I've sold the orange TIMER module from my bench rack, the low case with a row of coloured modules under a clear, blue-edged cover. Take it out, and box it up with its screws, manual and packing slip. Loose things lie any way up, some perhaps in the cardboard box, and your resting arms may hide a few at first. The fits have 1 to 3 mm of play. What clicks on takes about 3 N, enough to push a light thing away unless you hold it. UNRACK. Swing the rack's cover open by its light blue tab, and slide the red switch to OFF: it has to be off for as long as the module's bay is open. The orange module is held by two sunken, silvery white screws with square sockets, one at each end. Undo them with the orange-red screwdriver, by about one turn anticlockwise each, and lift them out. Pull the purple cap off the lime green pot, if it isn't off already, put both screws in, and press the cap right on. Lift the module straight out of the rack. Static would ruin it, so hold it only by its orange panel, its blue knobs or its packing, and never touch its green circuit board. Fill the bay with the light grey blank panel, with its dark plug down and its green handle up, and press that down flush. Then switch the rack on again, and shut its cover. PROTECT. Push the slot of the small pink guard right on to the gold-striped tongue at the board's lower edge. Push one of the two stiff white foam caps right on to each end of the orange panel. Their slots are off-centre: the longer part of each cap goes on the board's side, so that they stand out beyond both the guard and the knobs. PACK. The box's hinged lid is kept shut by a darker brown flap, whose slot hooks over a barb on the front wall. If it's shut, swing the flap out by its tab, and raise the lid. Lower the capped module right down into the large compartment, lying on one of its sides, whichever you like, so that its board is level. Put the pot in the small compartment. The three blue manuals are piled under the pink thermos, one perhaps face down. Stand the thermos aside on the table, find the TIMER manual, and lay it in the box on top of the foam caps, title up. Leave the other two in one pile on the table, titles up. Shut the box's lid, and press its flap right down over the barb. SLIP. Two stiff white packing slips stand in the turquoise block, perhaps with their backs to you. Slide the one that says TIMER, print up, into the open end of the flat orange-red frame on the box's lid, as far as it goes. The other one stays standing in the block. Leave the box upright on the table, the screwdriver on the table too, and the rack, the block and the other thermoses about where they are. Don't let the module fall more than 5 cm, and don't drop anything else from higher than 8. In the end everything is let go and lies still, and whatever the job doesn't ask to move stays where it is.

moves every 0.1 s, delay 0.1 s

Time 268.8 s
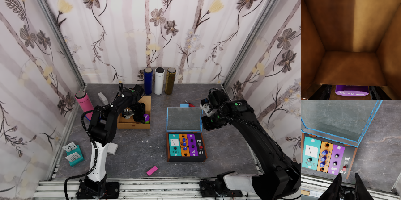C551 R572671342494597524596499527023 L491707377535594499500501600070

L494464494505509498512
L496470491507514498500
L499475488508518498500
L500478486509521498500
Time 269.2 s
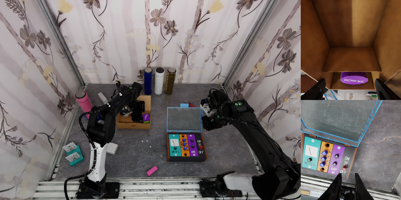C551 R572671342494597524596499527023 L490703377536593498507499600082

L501481483508523498500
L501483482508524498500
L502484482508524497500
L503484483509524497500
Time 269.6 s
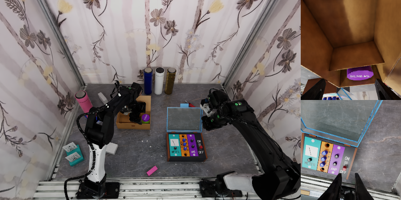C551 R572671342494597524596499527023 L489702373536593496529493595082

L504482483510524497500
L505482484510525496500
L505482484510525496500
L505483485510525496500
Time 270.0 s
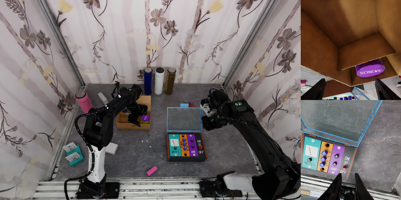C551 R572671342494597524596499527023 L490702369536593493547488588082

L504484484510525496500
L504484484510525496500
L504484482511528495500
L505484480512532495500
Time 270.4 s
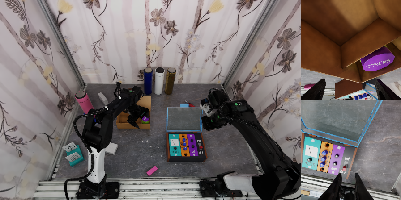C551 R572671342494597524596499527023 L491701365536593491565482574082

L506484476514538493500
L506485474516542492500
L506485472517545491500
L506486474517546491500
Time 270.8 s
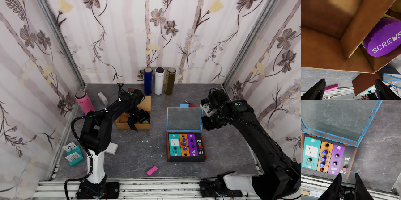C551 R572671342494597524596499527023 L491702358536592486585474546082

L508486475518547490500
L507487475518548489500
L507488474517548488500
L507488475517548487500
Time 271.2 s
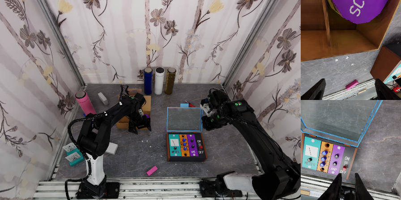C551 R572671342494597524596499527023 L493702348535591480593463496082

L507489474517548487500
L507489473517548486500
L507489474517547485500
L508490475517547485500
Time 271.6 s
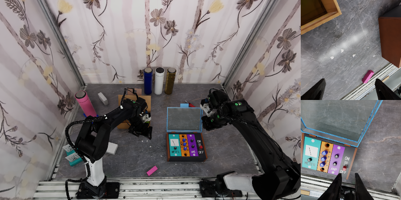C551 R572671342494597524596499527023 L493702341534591475580458458082

L508491476517547484500
L509492476517547483500
L509492476516547482500
L509492476516547481500
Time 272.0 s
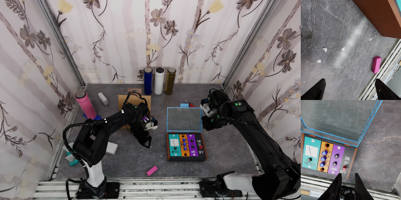C551 R572671342494597524596499527023 L494704332532590470549458424082

L510492476516547481500
L510493475515547480500
L510493475515546480500
L510494475514546479500
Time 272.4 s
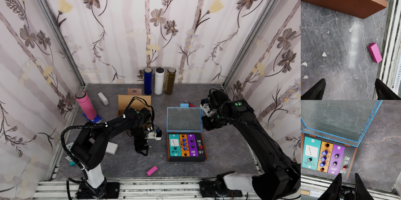C551 R572671342494597524596499527023 L495705324529589466505463407082

L510495475514546478500
L510495476513546478500
L510496475513546477500
L510496475512545477500
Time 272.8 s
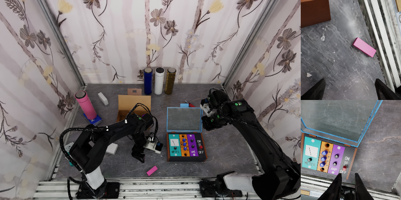C551 R572671342494597524596499527023 L496707315526589461454476414082

L510495477511541478500
L510494481509536479500
L509492488507524484500
L507491493504515488500
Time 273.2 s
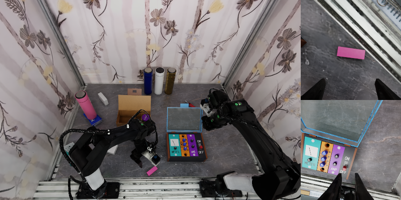C551 R572671342494597524596499527023 L497709309524588459424490435082

L506489496503508491500
L506489497502504492500
L506489497501503493500
L505489496500502494500
